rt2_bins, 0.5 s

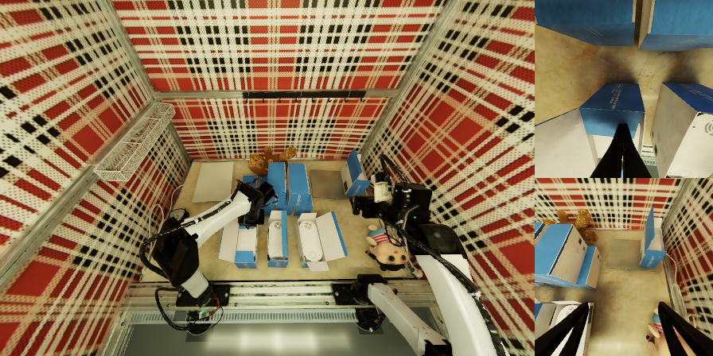R 265 -305 286, 78 0 -62, 0 -100 0, 92. L 246 125 119, 6 10 -99, -1 -99 -10, 0. Camera -50 53 799, 63 0 -77, -1 -100 -1

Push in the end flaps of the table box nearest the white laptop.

0 128 128 128 128 128 128 2 116 141 142 141 138 129 254
